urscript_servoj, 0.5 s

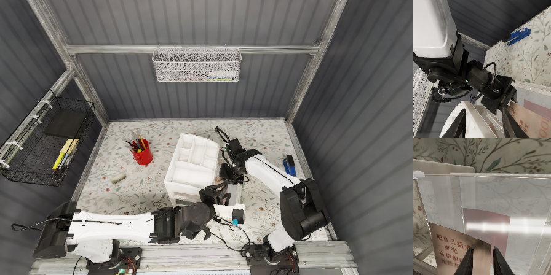R joints 22 90 62 -46 -13 37, 284 -139 90, 13 32 -94, -19 -92 -34, 21. L joints -84 86 59 10 -40 53, 156 -123 267, 72 -66 -23, -45 -19 -87, 43. Camera -118 -56 886, 63 -1 -77, -2 -100 -1
servoj([0.3919, 1.5720, 1.0774, -0.8043, -0.2337, 0.6507]) # right
rq_move(200) # right
servoj([-1.4677, 1.4975, 1.0366, 0.1736, -0.7046, 0.9283]) # left
rq_move(142) # left

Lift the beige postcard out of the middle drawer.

servoj([0.2664, 1.4396, 0.9356, -0.5828, -0.5956, 0.6621]) # right
rq_move(219) # right
rq_move(140) # left
